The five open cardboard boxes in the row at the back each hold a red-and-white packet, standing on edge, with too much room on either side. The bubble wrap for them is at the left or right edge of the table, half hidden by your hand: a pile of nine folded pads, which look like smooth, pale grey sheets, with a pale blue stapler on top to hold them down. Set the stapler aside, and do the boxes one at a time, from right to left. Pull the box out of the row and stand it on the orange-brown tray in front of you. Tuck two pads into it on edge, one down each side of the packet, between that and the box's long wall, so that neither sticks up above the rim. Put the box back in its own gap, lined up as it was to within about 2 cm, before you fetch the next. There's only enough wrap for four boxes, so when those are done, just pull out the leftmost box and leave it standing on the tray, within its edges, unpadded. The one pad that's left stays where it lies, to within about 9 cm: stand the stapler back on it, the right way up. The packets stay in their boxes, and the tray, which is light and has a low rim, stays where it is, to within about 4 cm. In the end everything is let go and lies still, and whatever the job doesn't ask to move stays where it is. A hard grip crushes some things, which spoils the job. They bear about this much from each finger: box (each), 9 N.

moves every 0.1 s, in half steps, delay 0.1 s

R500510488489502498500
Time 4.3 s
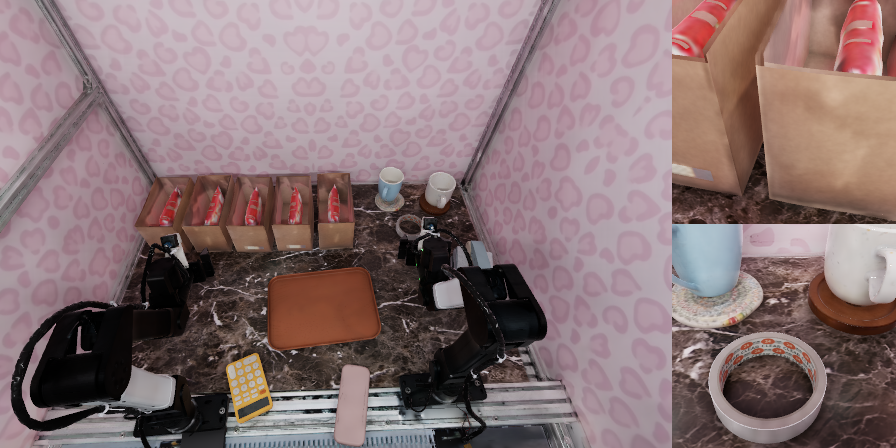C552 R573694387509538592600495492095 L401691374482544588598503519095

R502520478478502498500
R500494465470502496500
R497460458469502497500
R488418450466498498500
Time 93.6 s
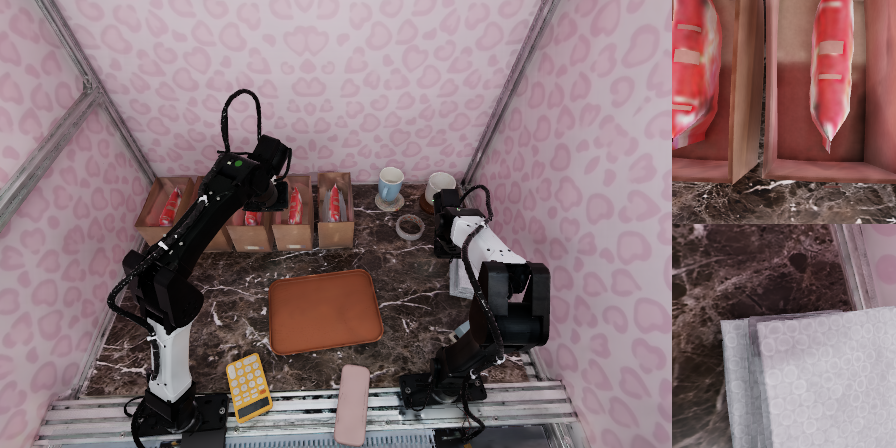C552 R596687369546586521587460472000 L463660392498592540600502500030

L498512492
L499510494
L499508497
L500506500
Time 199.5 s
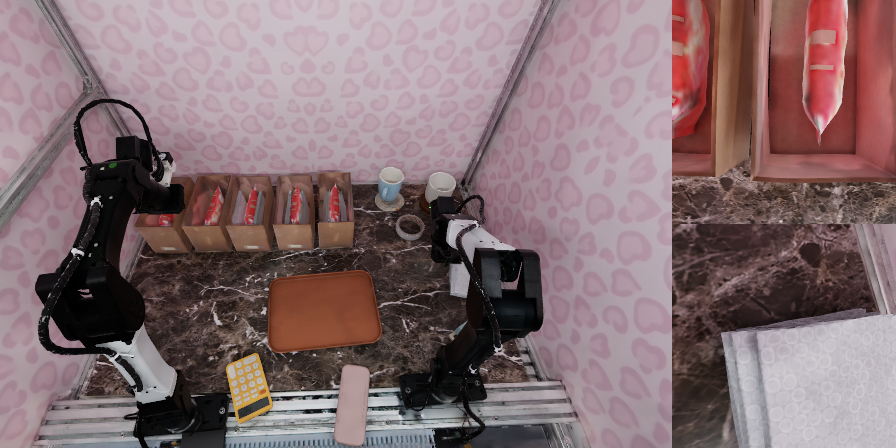C552 R598697370547586518585460467000 L400662390498593537600502500029

L499502502
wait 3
R507502500502496501500 L496504514502500501491
R513502501502490504500 L494508525502502501491
R541506487505488508500 L488524554500504500495
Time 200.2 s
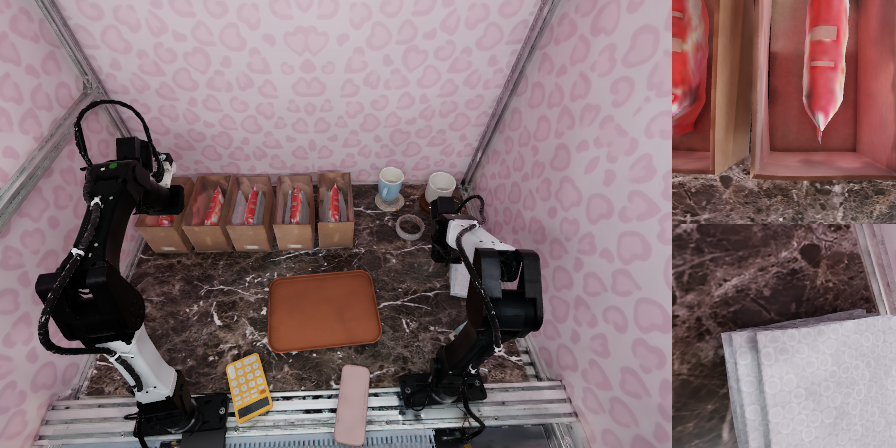C552 R598697370547586519586460468000 L400662390498593537600502500021

R562508472507486511500 L480538582498506499500
R591504451512486512500 L471554611500506500500
R608498447516486512500 L468564621
R609504450516490508500 L474564604502504501500
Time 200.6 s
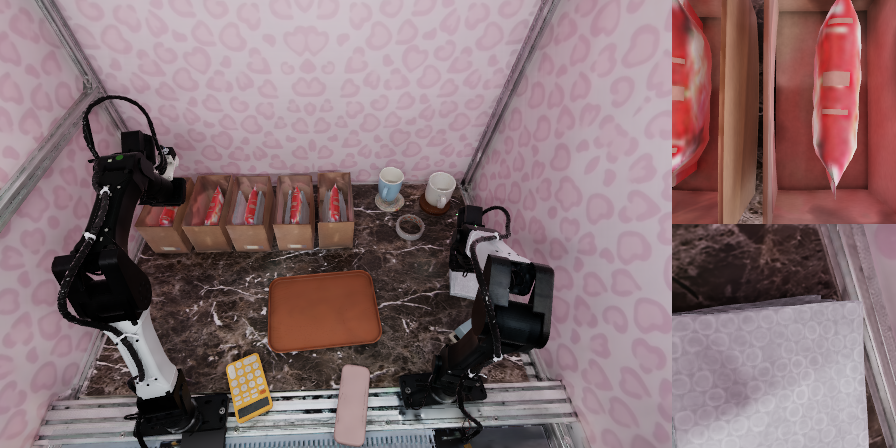C552 R614700360542589519588466467000 L396668405499593537600502498020

R601510459516494505500 L483562586504502500500
R560528478512494503500 L492556547
R528542493509496501500 L496544537503500502500
R500546500503494502500 L498530527502500501500
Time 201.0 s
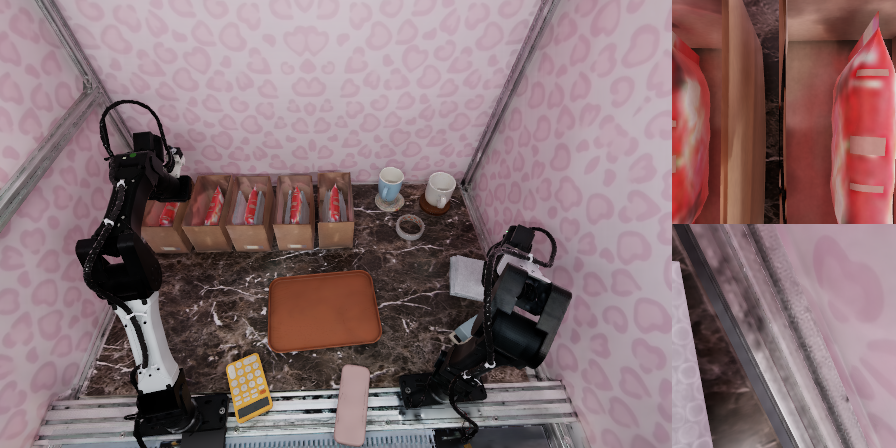C552 R628703351541589520587468462000 L394676413499593538600502497020

R489546495500496504500 L499532516
R491526499 L500532512
R493512503 L501530510
R495508504 L501530510
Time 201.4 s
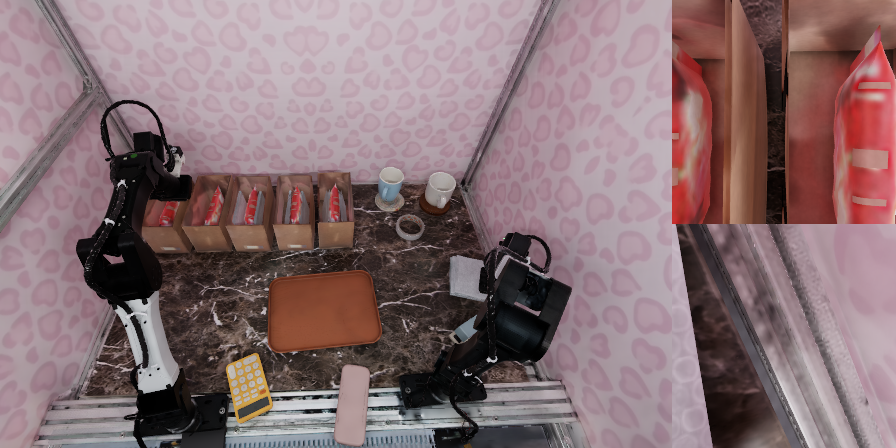C552 R627708351540590519588469463000 L394676414499592538600502497020

R493508503 L501530510
R493508503 L501528510
R492508502 L500526512
R494508501 L499526509
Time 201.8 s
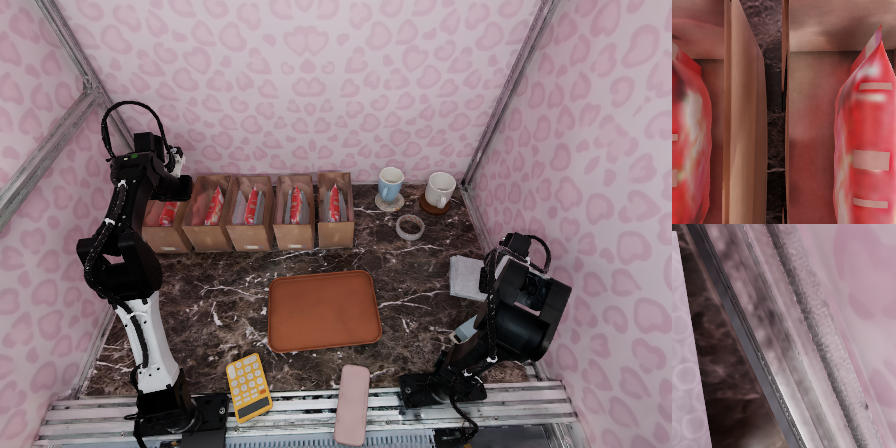C552 R627708351539590520588470463000 L394677414499592538600502497020

R497504501 L501522506
L501508503
hold
L499496502
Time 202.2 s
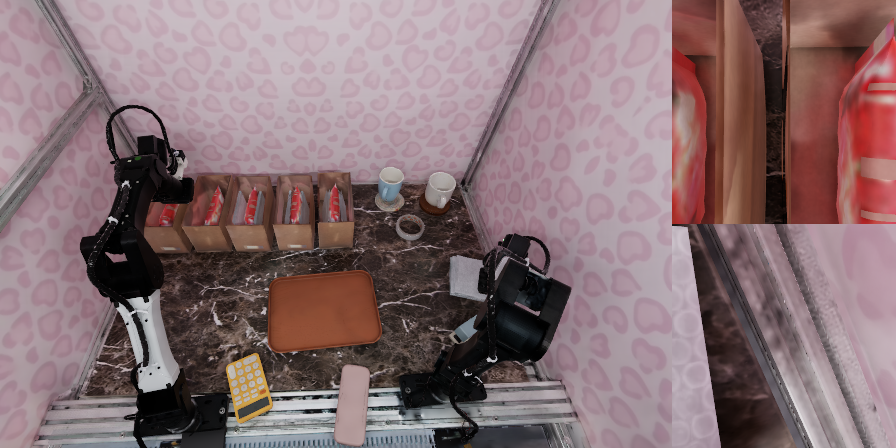C552 R627709351539590521588471463000 L394680415499593537600502497020

L500496500
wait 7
R490500508500496500500 L500502507503500499500
R482498517501492498500 L502508515506500501500
R470498529501486498500 L500522519
R461496537504482498500 L501536517
R460496539504482498500 L501542514
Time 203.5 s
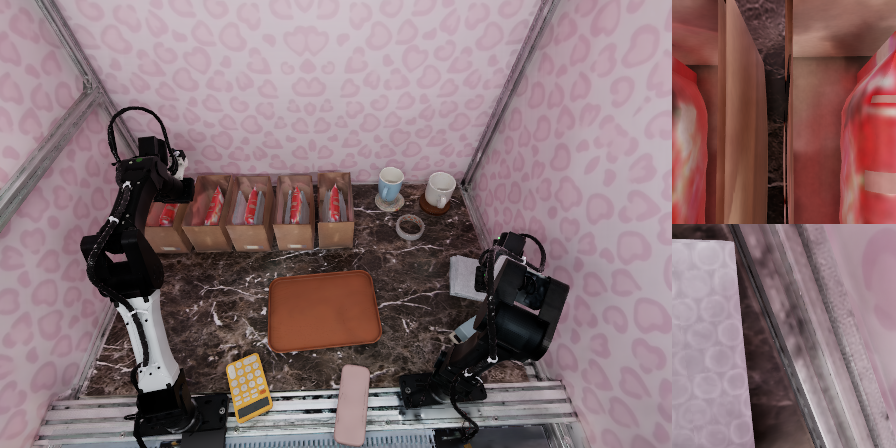C552 R623709355537590524590471469000 L394682417499592539600502497020

R462494538504482498500 L502544513
R466496528501486498500 L503546511498500499500
R470498522501488498500 L503544507
R481488505496496500500 L507536504497500498485
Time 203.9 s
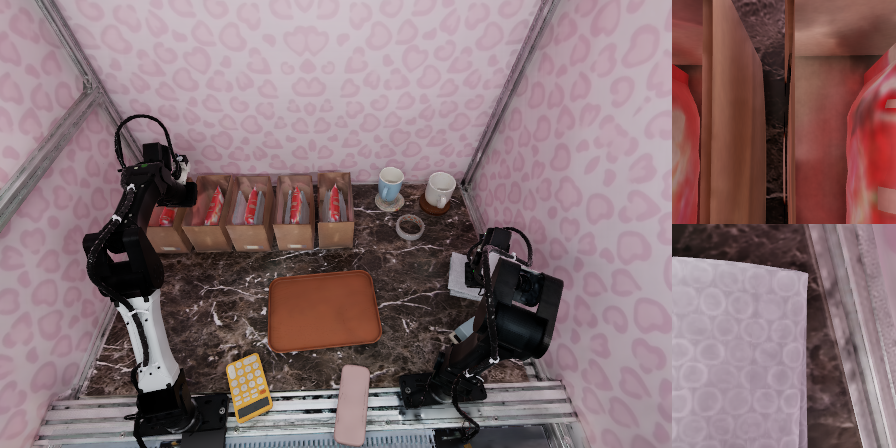C552 R617709360535589528593471477000 L393687418499592539600502497020

R491476488493504500500 L510532499493502496485
R483452485490514494500 L513520498496502488495
R474424493492522486500 L513516498495502481500
R439420519499522478500 L509516496495502478500
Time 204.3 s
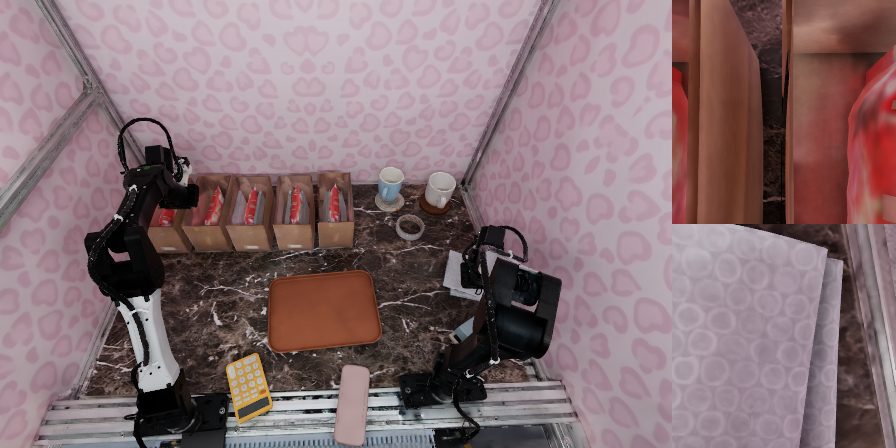C552 R613706359536591522592468479000 L394689418500592538600501497003

R417434528501522475500 L515516495492502474500
R421460524501516484500 L512506488491502480500
R444474519500512488500 L512496481488500488500
R480484509501512494500 L514468478490500494500
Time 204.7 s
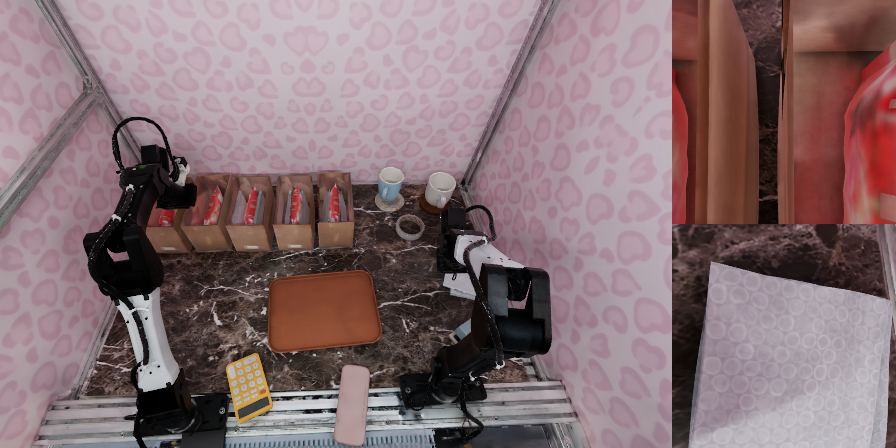C552 R597699366543587523590462479000 L393689418504593537600497497004

R499484506503508495500 L511442474491500499500
R504484505503506495500 L509412470501502503500
R506484506503504495500 L503390469513502506500
R504484505502504497500 L503400438516502505500
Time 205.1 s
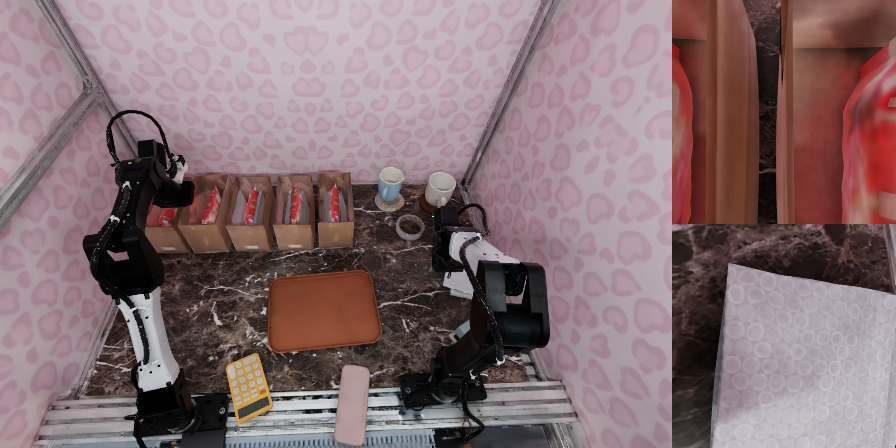C552 R597699366544587522589461477000 L393685414504595532600497498004

R504484505502504497500 L505396409521504504500
R503484507502504497500 L507406382521504504500
R503484507502504497500 L501418381522504502500
R504486505502504497500 L497436383521504501500
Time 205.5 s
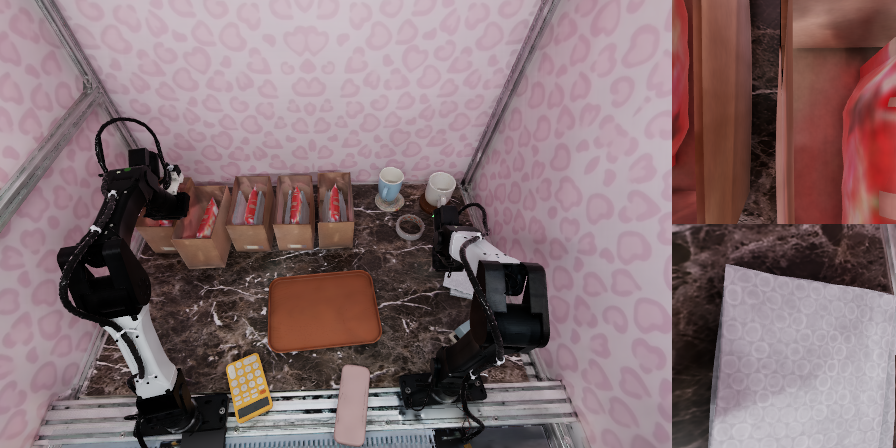C552 R597698366544587522589461476000 L396680396503595530600498497004

R502494501 L500452382517504499500
L505460381515506498500
L509462379515506498500
L510460389515506498500
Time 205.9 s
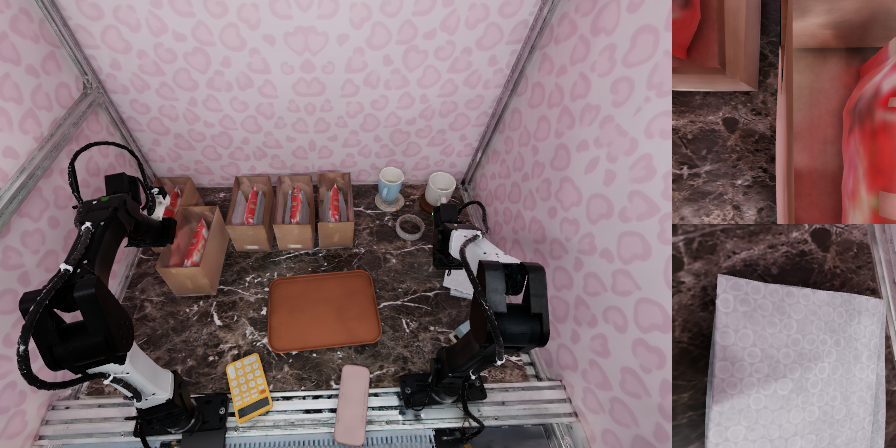C552 R597697366546586522588460475000 L395678373502595530600498498004

L509462398515506498500
L506466429515504498500
L507474450512504496500
L509480477510504495500
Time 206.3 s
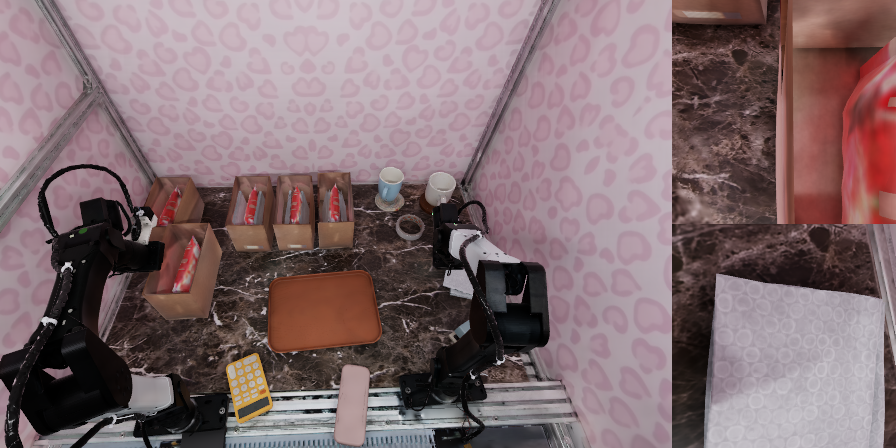C552 R597697366546586522588460475000 L394674356501594533600500498004

L511484493510504495500
L513482498510504495500
L511480502510504495500
L510476504512504496500
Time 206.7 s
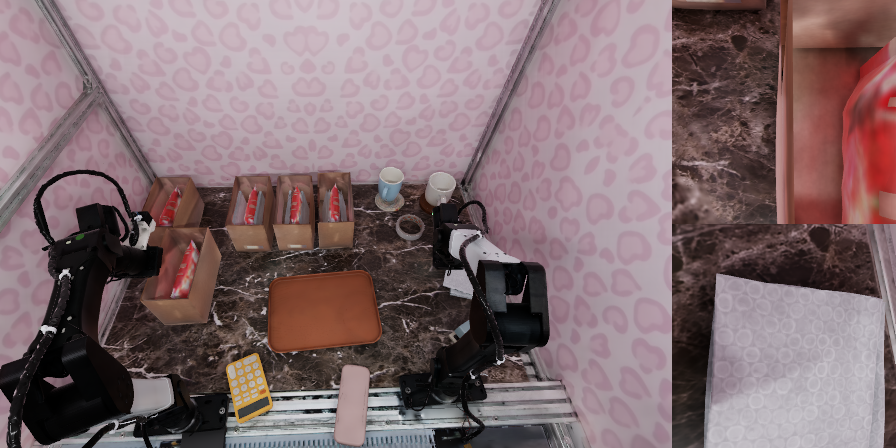C552 R597697366546586522588460475000 L394675354501595533600499498004

L510476504512504496500
L510478504509502496500
L507486504507502497500
L502494504
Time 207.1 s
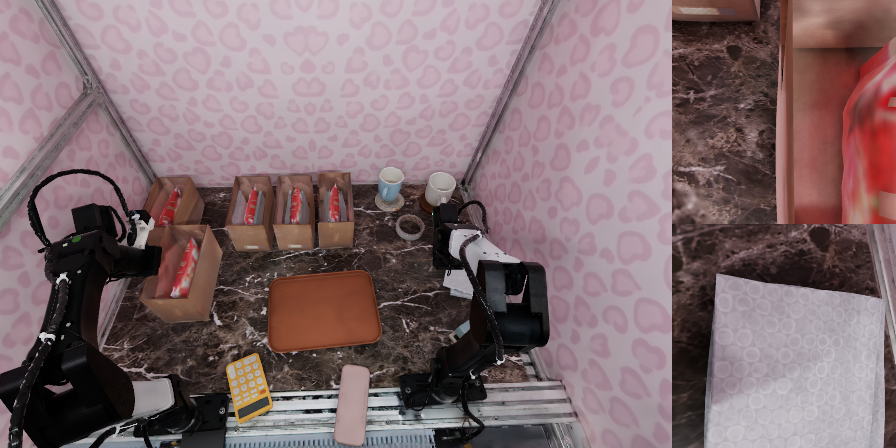C552 R597697366546586522588460475000 L395672354503593537600498497004

L501496503
L498498503
L498498503
L498498503
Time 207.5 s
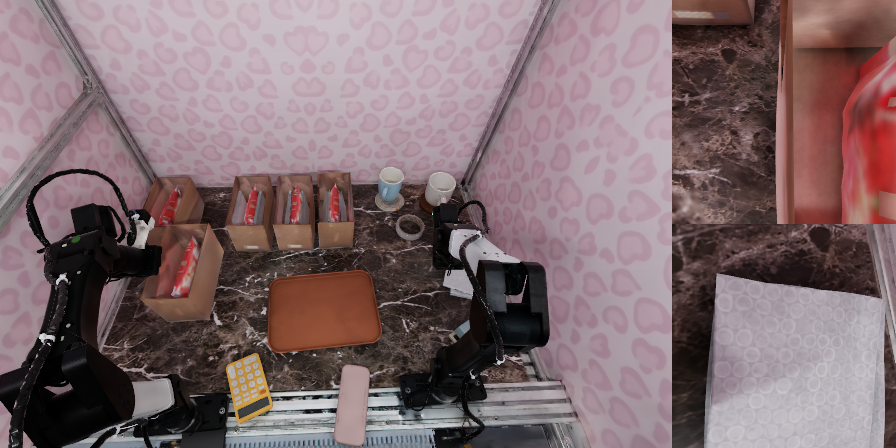C552 R597697366546586522588460475000 L395672354504593537600497496004

hold
L498498503
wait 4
R510496495499506486540 L515498502501508503500
R521490489495514471540 L531498503501516503500
R518488490488520448539 L566500503501532503500
R516486489482524430515 L596500505500546500500
R503494499478520418508 L626500502500558500500
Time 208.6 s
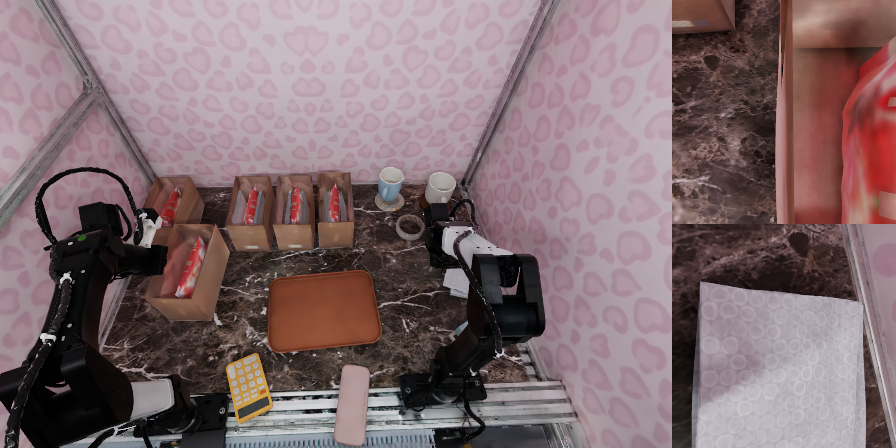C552 R597696368558580518581447474049 L401672355507593537599498488004

R497496505476518413500 L642500498500564500500
R498516508481514427500 L653502496500568500500
R501532506487510445500 L655502492498568499500
R510536495492506464500 L654502494498568499500
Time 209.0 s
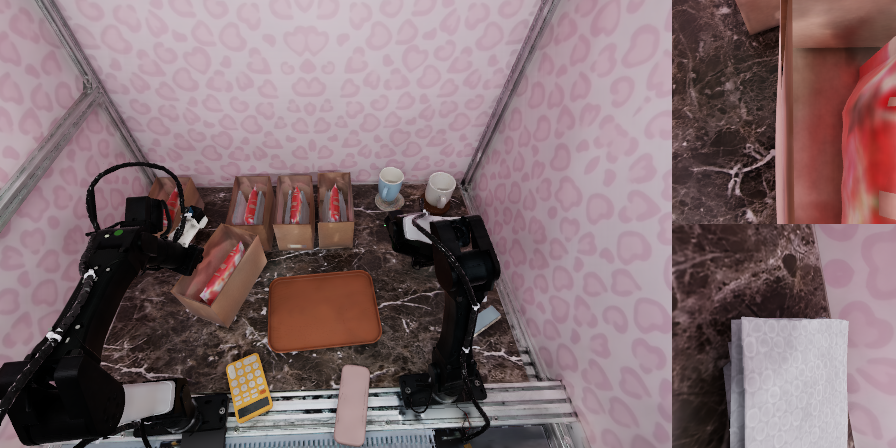C552 R590702374584554506554419479053 L428672356520592533587499450004

R513534494493504477500 L656504495497568498500
R520516491495500485500 L658508492496568500500
R526502492499498490500 L660510488496568500500
R539496486500498493500 L660508484496570500500
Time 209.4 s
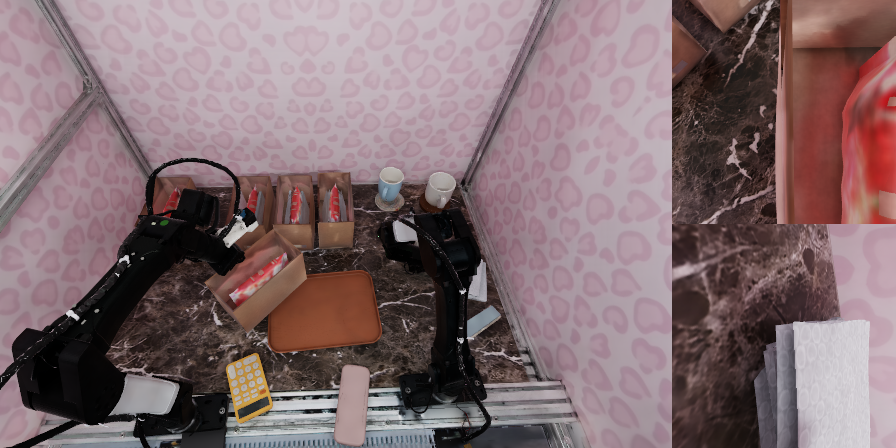C552 R590707374588548505548415479053 L455672356530593523562499421004

R551496475496498495500 L659508478494570499500
R554496465492502498500 L660508477496570500500
R550496460489504498500 L659508474494568501500
R531480465487504499500 L646522477496560500500
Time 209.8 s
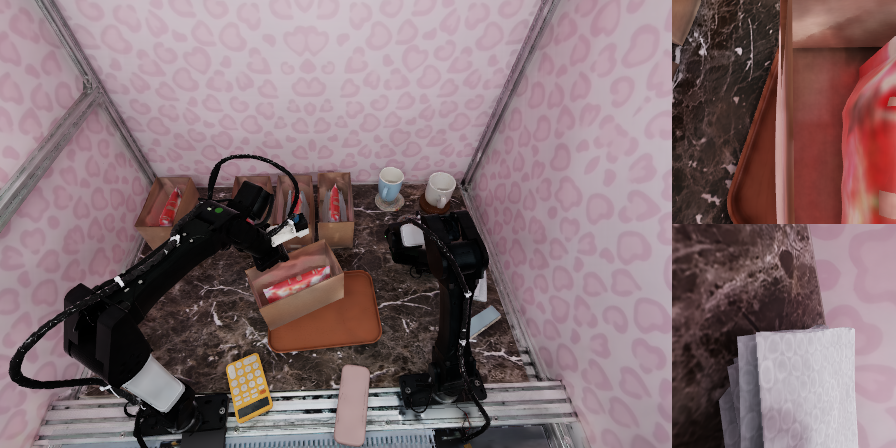C552 R597706372589545505545413480053 L482672355537592511529500404004

R518466467487502499500 L626534482498552499500
R512454472490502501500 L579550483497532501500
R513444475491502499500 L544558490498518499500
R511454479493502500460 L516556493498508499500
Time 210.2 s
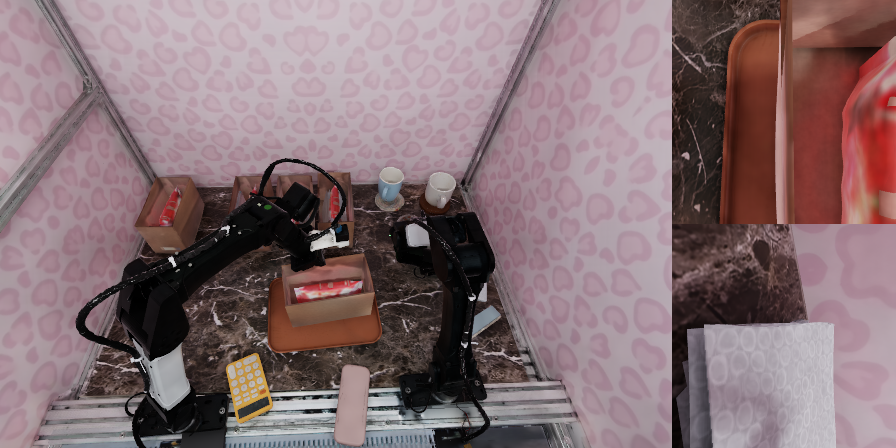C552 R598703371589546504546413481053 L499677353539592504509501400004

R512466481493502500460 L504562490494504501500
R512474481491502499471 L497560489492504502500
R513474480491502499492 L495556490491504504500
R512462477488502500500 L494552491491504504500
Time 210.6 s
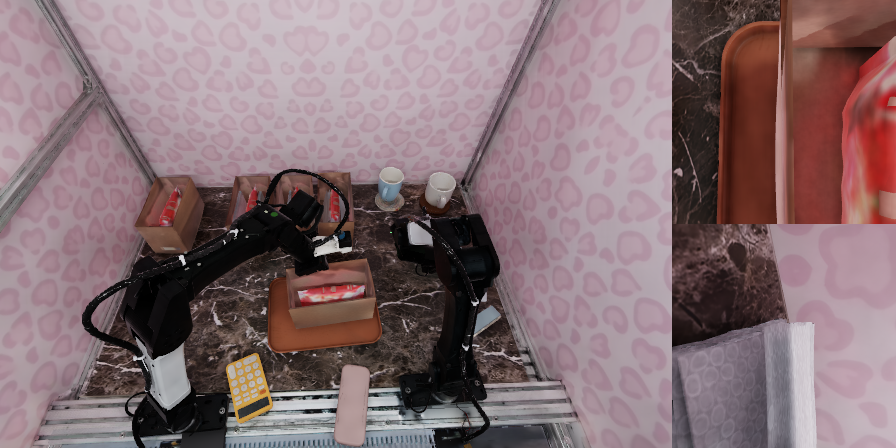C552 R598700370589546504546413482006 L500683354539592504507502400004

R511452474487502499500 L492550490491502504500
R507428476483500501500 L491542488490502505500
R503412476479496504500 L492536483488502504500
R470402472469474516500 L492530483488502504532
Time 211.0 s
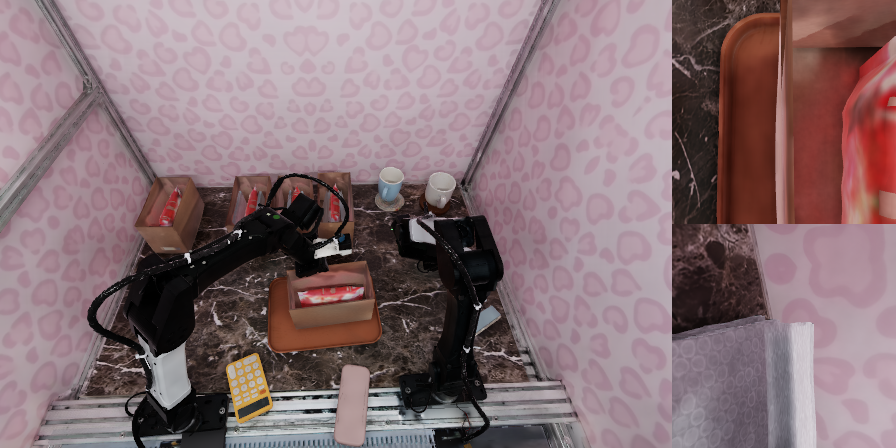C552 R598693371588547504547413484006 L500686355539592504507501400004

R440400463461452525500 L492528483491502504532
R407404452453430534500 L476520474486502508517
R389414443448416538500 L462514467483502513500
R388428433441412539500 L447482465483504513500
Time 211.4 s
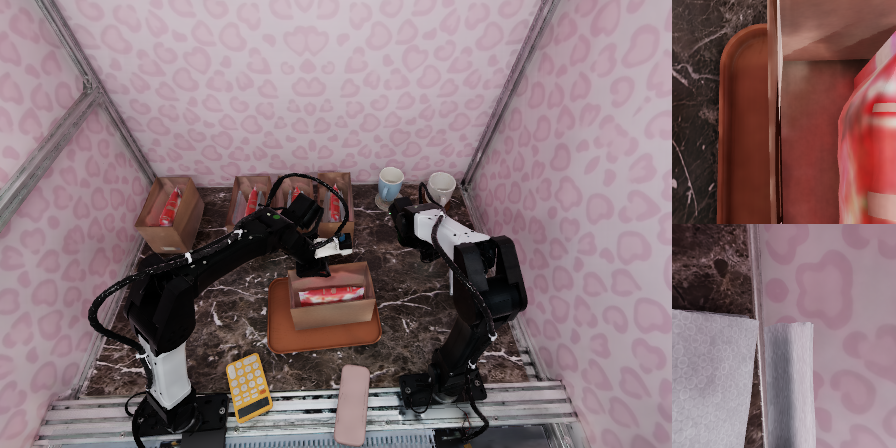C552 R586674370576561524561421507006 L500686354540592502506499400035

R388436431439410538500 L441450466485506509500
R382432436445410539500 L431416467495508492505
R376428438451410541500 L423396462504512479505
R369436438455410543500 L391410433507514466500
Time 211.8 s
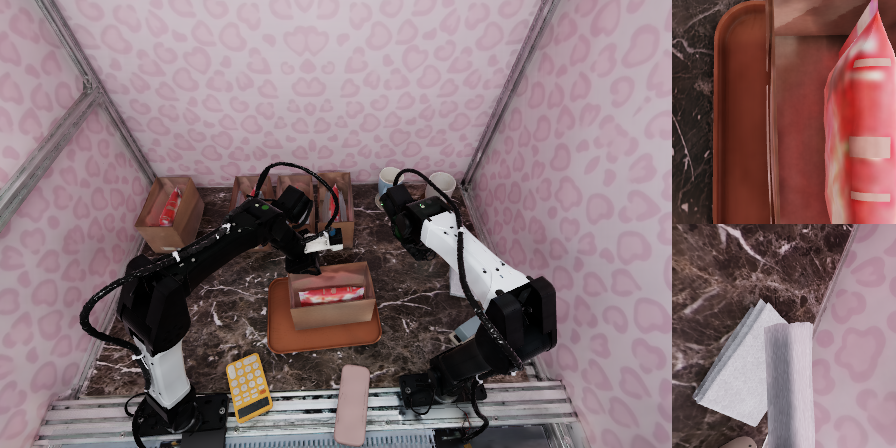C552 R566661368546580539562439549006 L492676354544590501505498400039

R363444437458410542500 L371438409504516460500
R351460436459412540500 L356468390499516460500
R344472437460412541500 L359472390497516458500
R337490437461412540500 L378478401497512463500
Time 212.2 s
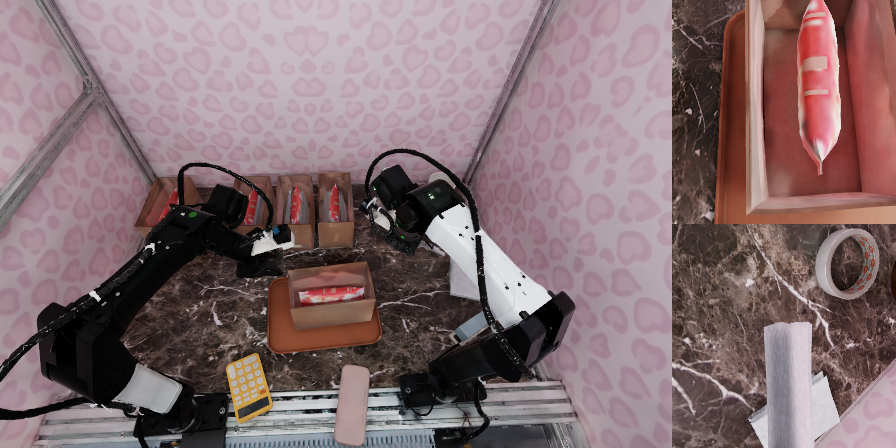C552 R542651364509591540544460580006 L467664343561579507505504400040

R337504437462414538500 L391482410495510466500
R338506435464416536500 L426494429494508475500
R340502436465418537500 L449504445492504483500
R359500446468428532500 L480508457489504491500
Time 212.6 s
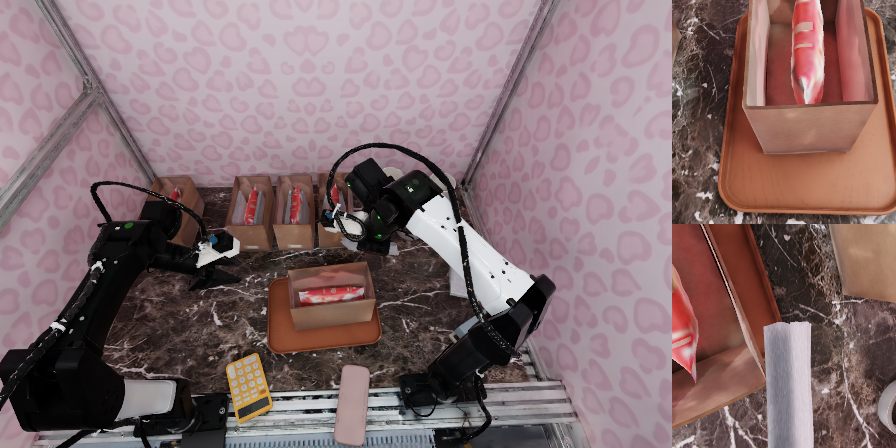C552 R518652359483595526516476596006 L450661339570571512509508401040

R381500453473438528500 L496510465489504495500
R420500465481458519500 L503510469488504497500
R450502474486472510500 L504510470486502496500
R475500480491484506500 L504510470485502498500
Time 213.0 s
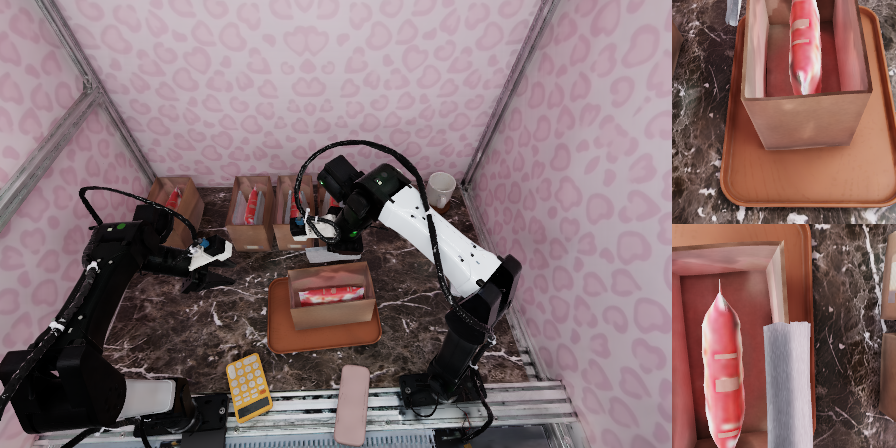C552 R498653356467594509490487599006 L448661338571570513508510401040

R487498483492490505500 L504510470483500497500
R496500483491492504500 L504510470483500497500
R498500485491494504500 L504510470485500498500
R498500485492494502500 L505508473486500496500
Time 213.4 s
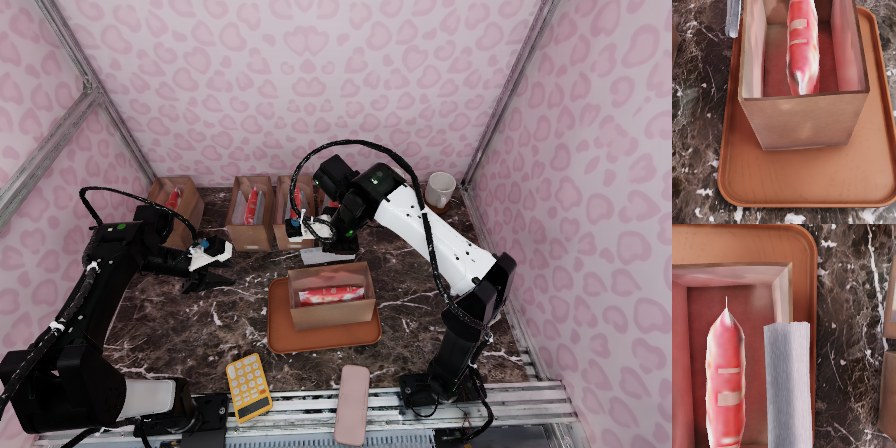C552 R496653356466594509488487598006 L449661337571570511508508401040

R499502486492496502500 L504504479489500498500
R500504488493496500500 L503502488494500499500
R501502491 L500500496
R500502496
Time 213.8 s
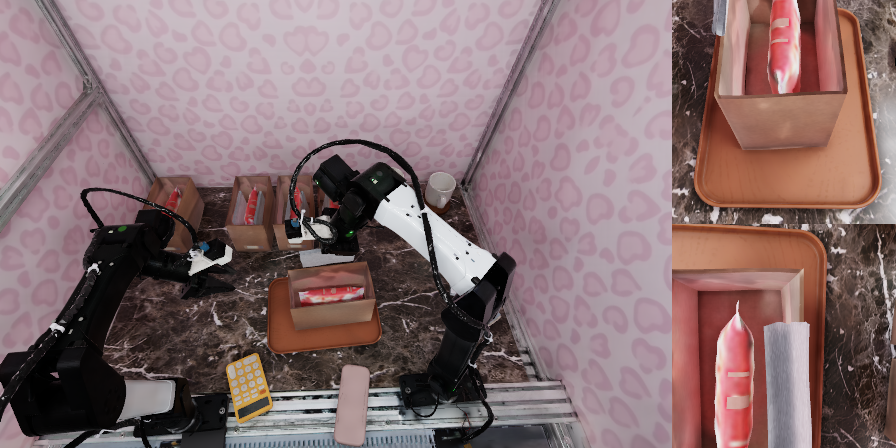C552 R496653354465594505486489598006 L449662334572569508508503400040

hold
hold
hold
hold
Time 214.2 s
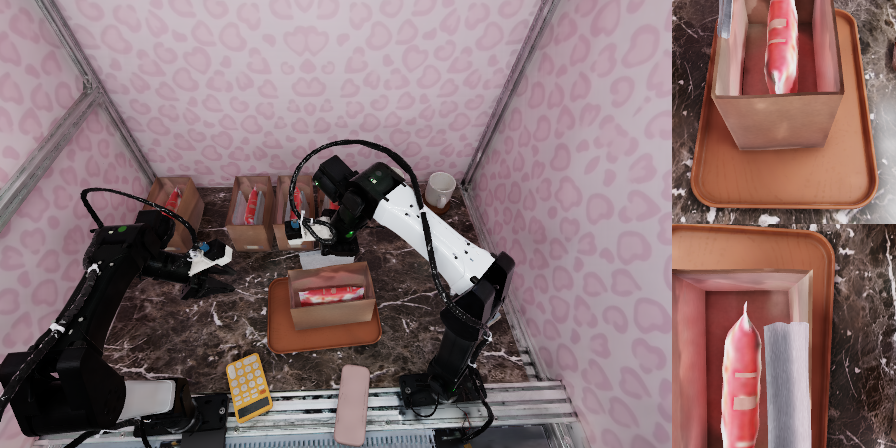C552 R496653353465594504486490599006 L449662334572569507508503400040

R494506513504504505500
R488514523509506508500
R485540528511506509500
R487558529511508509500
R491564525510508511500
R493562524512508512500
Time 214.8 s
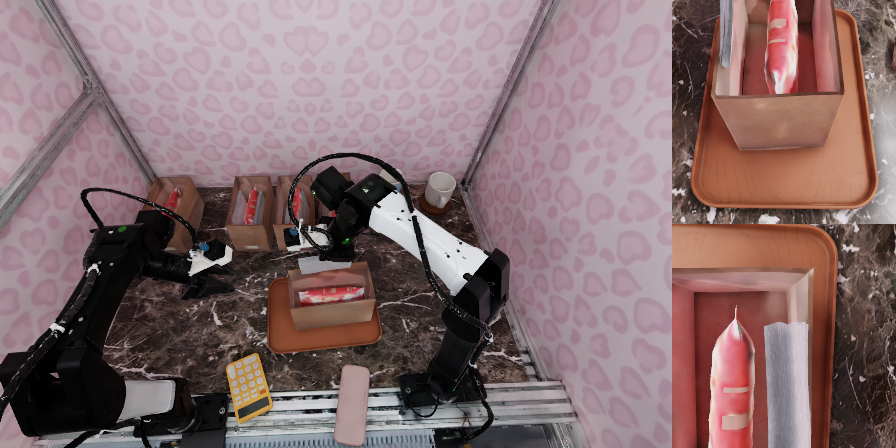C552 R495663355466594504486491599006 L449662334572569507508503400040

R495560520512506512506
R493558519512504512500
R493552519512504512500
R493548519513504510500
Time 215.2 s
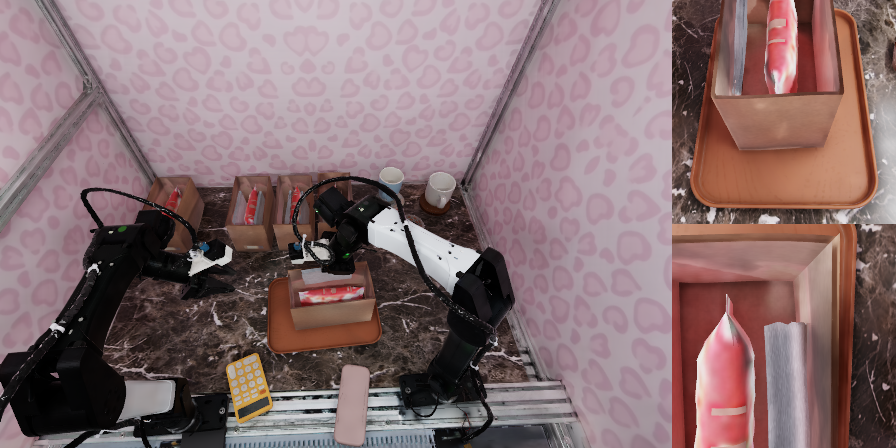C552 R496679355466594503487492599006 L449662334572569507508503400040

R494546517511504509500
R496546514509504508500
R502540508506504506500
R508538502503504502500
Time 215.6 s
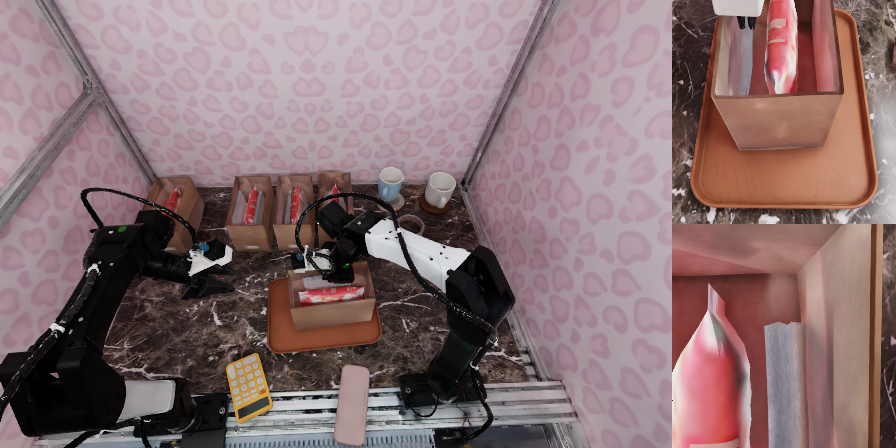C552 R496688355466594504487491599006 L449662334572569507508503400040

R505522503
R502510504
R500502507
R502502504
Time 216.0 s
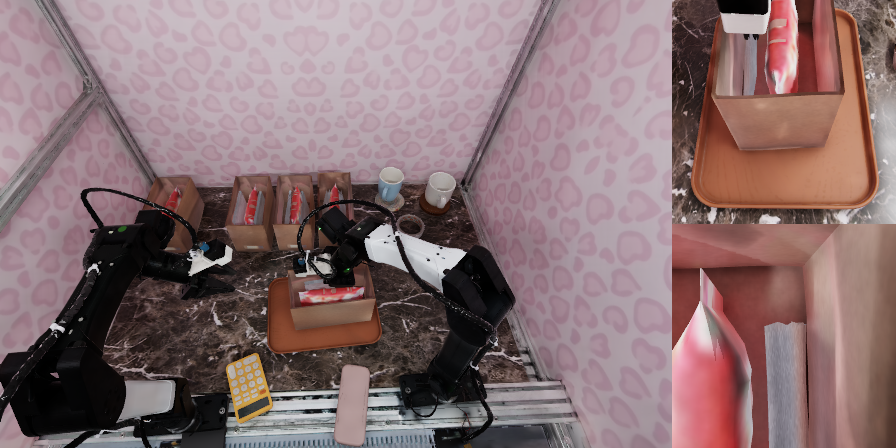C552 R496691355465594504487491599006 L449662334572569508508503400040

R503500502
R503498502
R502494504
R502492504
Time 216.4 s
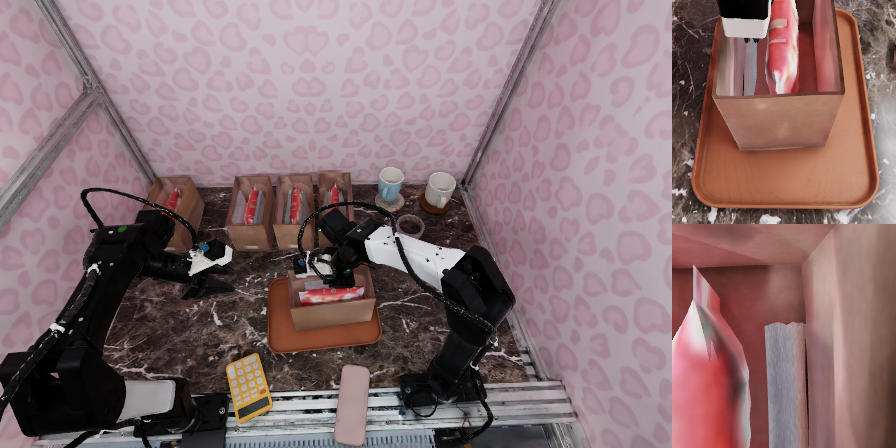C552 R496692355465594505488490599006 L449662334572569508508503400040

R502494501
hold
hold
hold
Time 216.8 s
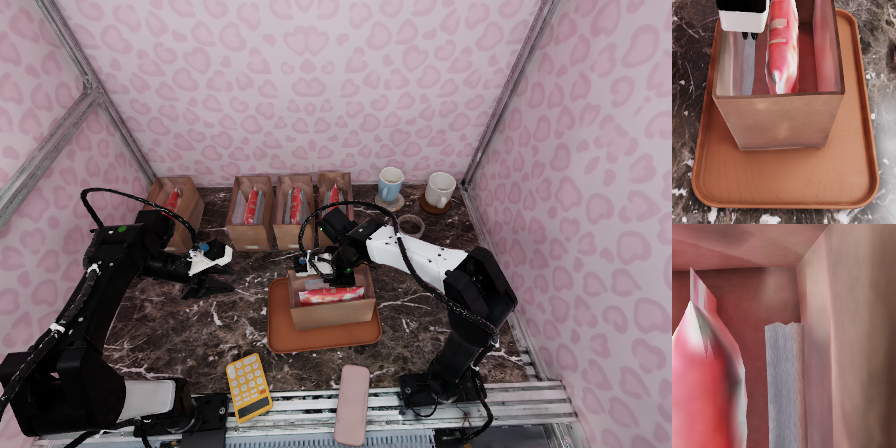C552 R497691355464593506489490599006 L449662334572569508508503400040

hold
R502502501499500497514
R502500501498500499508
hold
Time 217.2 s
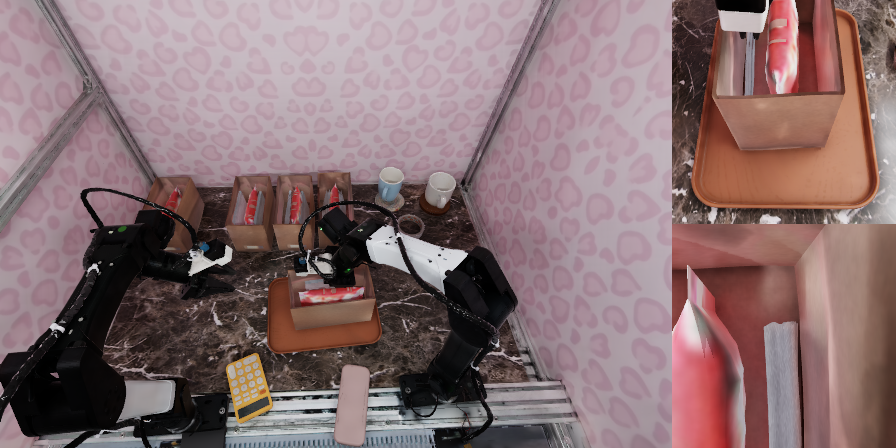C552 R497691356465593506489489599016 L449662334572569508508503400040

hold
hold
hold
hold
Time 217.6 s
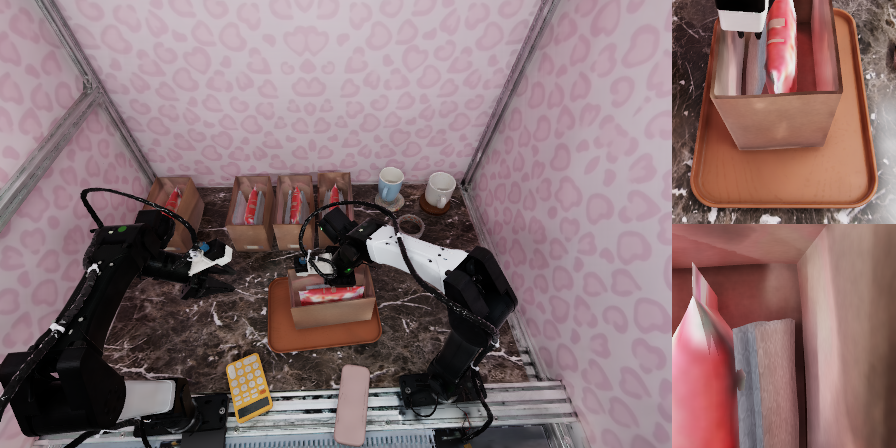C552 R497691356465593506489490599014 L449662334572569508508503400040

hold
hold
R501490494496498495500
R507484485491498492500
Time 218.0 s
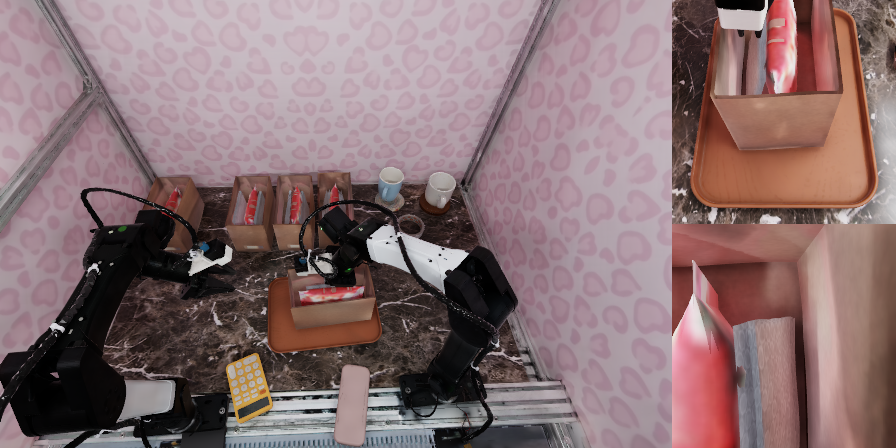C552 R497690356465594506489490599014 L449662334572569508508503400040

R510452487490502489500
R514428490491504488500
R547418508500528488485
R581426522506552487485
